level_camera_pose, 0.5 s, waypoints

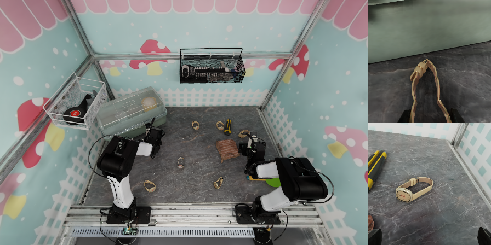R 400 774 485, 28 38 88, 95 -21 -22, 90. L -210 827 548, -30 64 71, 93 3 37, 35. Camera 861, 0 77 64, 100 0 0
R600694371528538588595479478090 L448707387470564571593503537035

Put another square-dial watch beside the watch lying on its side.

L450698382470563572593502537028
